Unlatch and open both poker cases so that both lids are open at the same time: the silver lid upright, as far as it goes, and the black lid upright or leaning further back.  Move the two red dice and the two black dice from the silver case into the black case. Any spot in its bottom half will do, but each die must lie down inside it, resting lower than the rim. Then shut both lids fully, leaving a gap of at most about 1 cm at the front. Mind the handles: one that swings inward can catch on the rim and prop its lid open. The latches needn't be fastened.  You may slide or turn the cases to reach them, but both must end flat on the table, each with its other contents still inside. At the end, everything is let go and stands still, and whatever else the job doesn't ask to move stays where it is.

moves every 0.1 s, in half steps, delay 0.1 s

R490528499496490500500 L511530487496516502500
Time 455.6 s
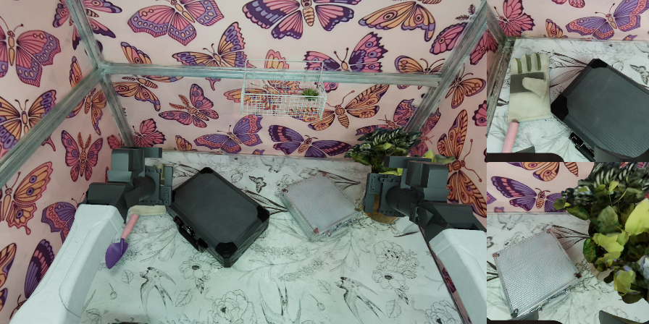C546 R595646353506563577600499493073 L441649360503569573600500495072

R482556497492480499500 L524558474492534503500
R468600494486466497500 L541604455486558505500
R457634487480454497500 L554636442482576507500
R451648487478446497500 L562644440482586507500
R445646494480442497500 L562636444486588507500
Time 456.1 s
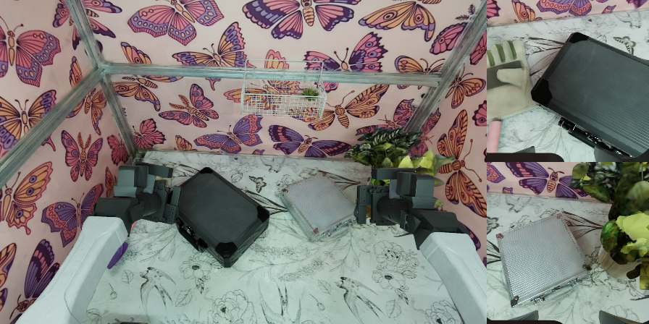C546 R591660352496568573600499507073 L446665353519574564596500471072

R446640500484442497500 L553602458494576504500
R448634498486444497500 L546580471496564502500
R458606499490454499500 L533550486500544500500
R466584500494462498500 L522530493500528500500
R478548503498474500500 L512518493500516500500
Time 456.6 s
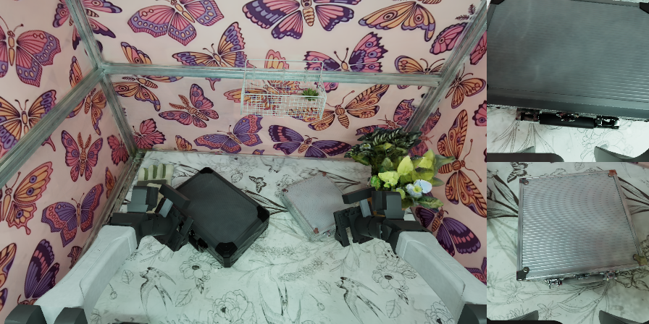C546 R583684350476577559593501537073 L454681346539578549578499438072

R486530501500484500500 L510518493498510500500
R492520497500490500500 L507518491496508500500
R493520492498494500500 L507520489496506498500
R493522488494494500500 L505518488494504498500
R495524486492496501500 L503516490
